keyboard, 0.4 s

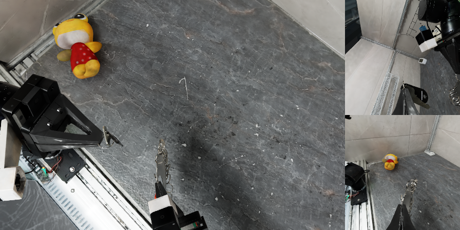R -19 498 -1, -33 28 90, 94 -3 35, 1. L -106 358 68, 94 -2 -33, -10 93 -36, 2. Camera 750, 0 97 26, 100 0 0

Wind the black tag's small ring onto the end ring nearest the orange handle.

R> a6 r39 s11 i1 j1 x1 L> d9 f11 s24 e2 x2
